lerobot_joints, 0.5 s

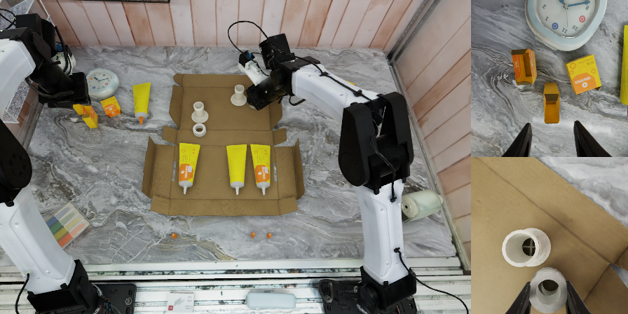R joints 21 136 110 -34 -8 -15, 527 -75 40, 40 31 -86, 62 -79 1, 34. L joints 10 121 105 -59 0 0, 462 388 96, 24 4 -97, 18 -98 0, 43. Camera -5 8 702, 45 -3 -89, -2 -100 3
{"right_j1.pos": 21.3, "right_j2.pos": 135.7, "right_j3.pos": 109.7, "right_j4.pos": -33.9, "right_j5.pos": -8.2, "right_j6.pos": -15.3, "right_grip.pos": 36, "left_j1.pos": 10.4, "left_j2.pos": 121.3, "left_j3.pos": 104.6, "left_j4.pos": -59.1, "left_j5.pos": 0.5, "left_j6.pos": 0.3, "left_grip.pos": 47}

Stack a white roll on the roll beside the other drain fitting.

{"right_j1.pos": 21.0, "right_j2.pos": 136.1, "right_j3.pos": 109.5, "right_j4.pos": -33.9, "right_j5.pos": -8.2, "right_j6.pos": -15.3, "right_grip.pos": 35, "left_j1.pos": 10.3, "left_j2.pos": 121.1, "left_j3.pos": 104.6, "left_j4.pos": -58.8, "left_j5.pos": 0.5, "left_j6.pos": 0.2, "left_grip.pos": 51}
